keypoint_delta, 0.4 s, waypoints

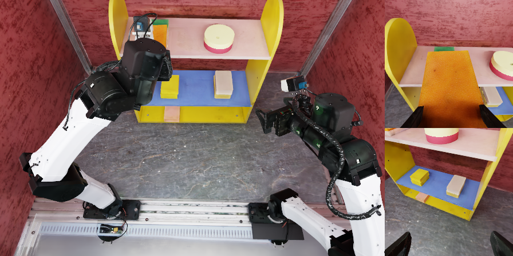R 238 522 397, -37 42 83, 91 0 40, 90. L -95 420 490, 3 28 96, 100 -4 -2, 56. Camera 923, 2 85 53, 100 -2 0

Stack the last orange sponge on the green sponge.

R500500500496500498504500502 L497504498481509500502502497
